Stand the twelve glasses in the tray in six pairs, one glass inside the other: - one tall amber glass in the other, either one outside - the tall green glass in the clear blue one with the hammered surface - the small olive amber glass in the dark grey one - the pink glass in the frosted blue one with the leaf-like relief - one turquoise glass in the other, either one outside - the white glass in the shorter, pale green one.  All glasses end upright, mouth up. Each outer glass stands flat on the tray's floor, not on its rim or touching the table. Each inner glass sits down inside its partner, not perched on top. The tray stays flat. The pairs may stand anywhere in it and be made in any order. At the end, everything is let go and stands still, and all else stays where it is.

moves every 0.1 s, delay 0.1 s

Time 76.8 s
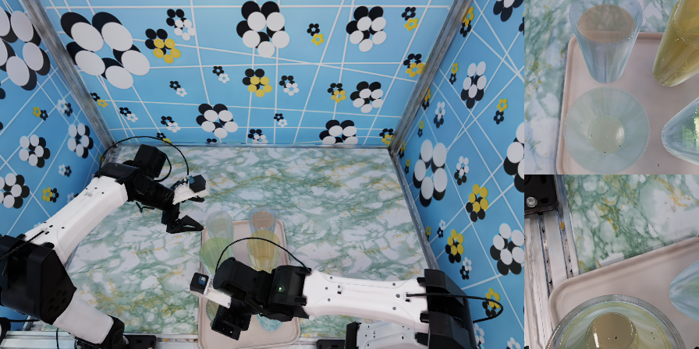C551 R475681304442580512522501598087 L457670358570571506512496401089

R519474502499503495500 L483475491502498499500
R521462506500505498500 L492481491
R521465507500505499500 L499488491
R524470509500506499500 L500490491
R525478509499506497500 L501490493
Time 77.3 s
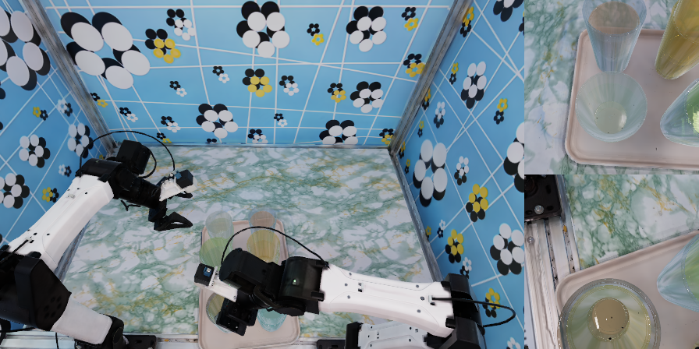C551 R479670305441579514524501597087 L452665357569571509516497401089

R523481508499506497500 L501489493
R518485506499504497500 L501490495
R516487505500504498500 L501492496
R515490505500503498500 L501495498
R514489505500503498500
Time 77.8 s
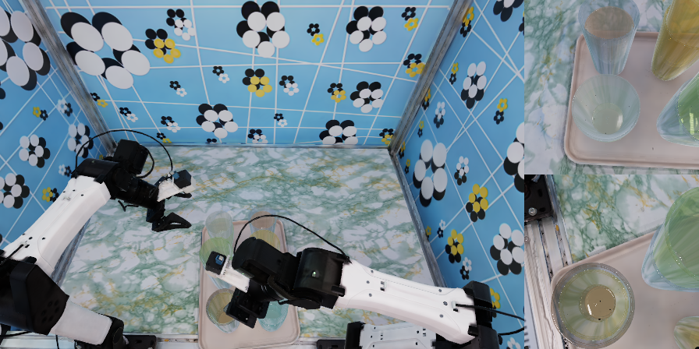C551 R485663307442579517529501596087 L452663356570571509515498401089

R512488506500503499500
R510489505
R510490504
R510491504500502498500
R509490504
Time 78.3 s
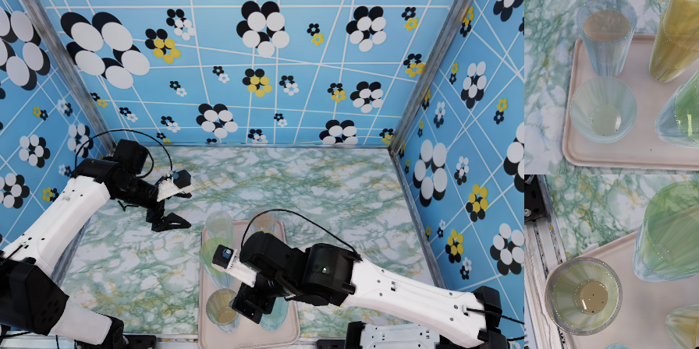C551 R488660309442579519532501595087 L452662356571570509515498401089

R508492503
R506495502
R505496501
R504497501
R504496501
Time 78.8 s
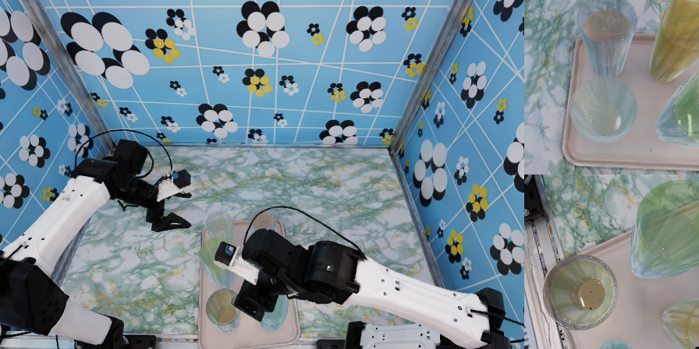C551 R489659309442579520533501594087 L452662356571570509515498401089

R503496501
R503497501
R502499501
hold
hold
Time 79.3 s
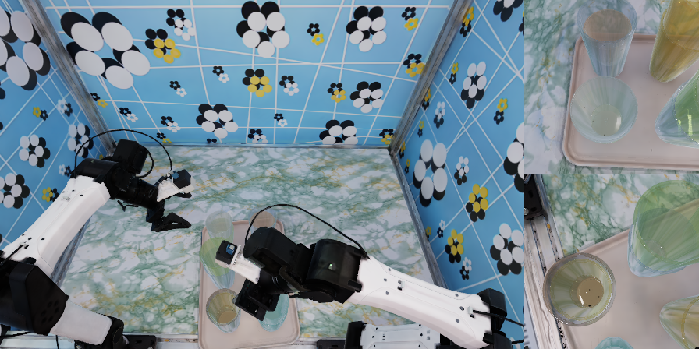C551 R490658309443580520533500594087 L452662356571570509515498401089

hold
hold
hold
hold
hold
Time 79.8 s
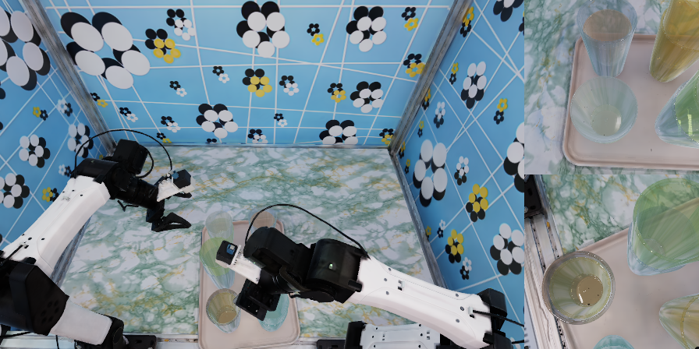C551 R490658309443580520533500594087 L452662356571570509515498401089

hold
hold
hold
hold
hold
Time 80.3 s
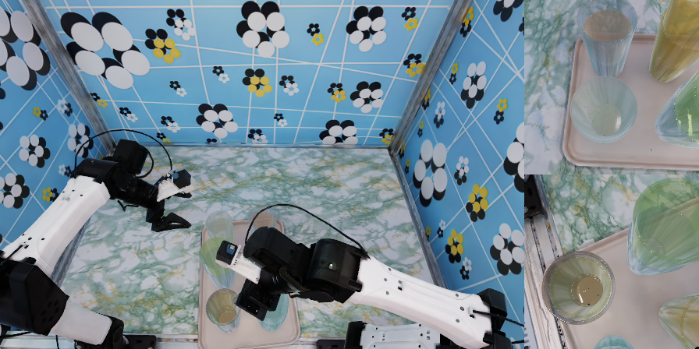C551 R490658309443580520533500594087 L452662356571570509515498401089

hold
hold
hold
hold
hold
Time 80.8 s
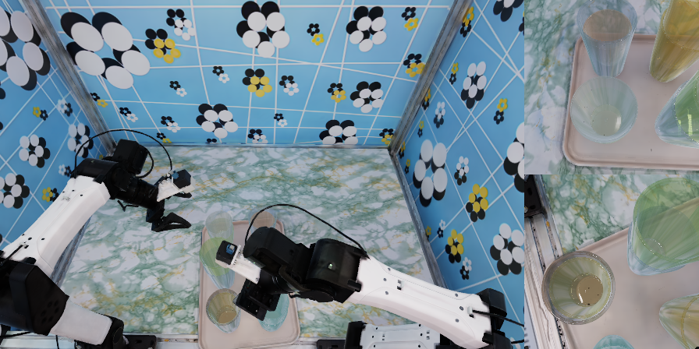C551 R490658309444580520533500594087 L452662356571570509515498401089

done
